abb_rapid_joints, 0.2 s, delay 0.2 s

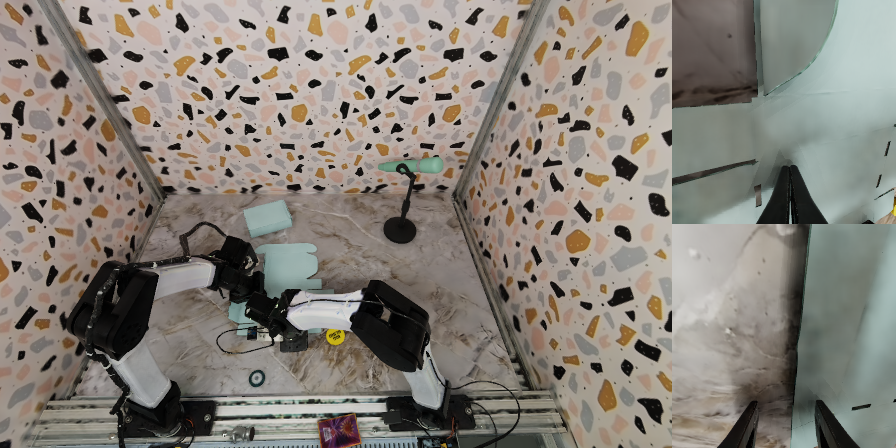R joints 65 114 76 -47 11 -28, 187 20 18, 22 -2 -98, 97 5 22, 39. L joints -20 102 54 -24 19 -28, 313 131 16, 17 -41 -90, 5 -90 43, 0. Camera -142 -67 858, 66 -3 -75, -2 -100 1
T_ROB_R: MoveAbsJ [65.3,114.0,75.9,-47.4,11.0,-28.2], vmax, fine, tool0;
T_ROB_R: g_MoveTo 39.2;
T_ROB_L: MoveAbsJ [-20.2,102.2,53.8,-23.7,18.8,-28.2], vmax, fine, tool0;
T_ROB_L: g_MoveTo 0.0;

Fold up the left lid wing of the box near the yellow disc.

T_ROB_R: MoveAbsJ [64.7,114.0,75.5,-45.4,12.4,-27.9], vmax, fine, tool0;
T_ROB_R: g_MoveTo 39.9;
T_ROB_L: MoveAbsJ [-20.2,103.8,52.2,-19.3,20.6,-27.5], vmax, fine, tool0;
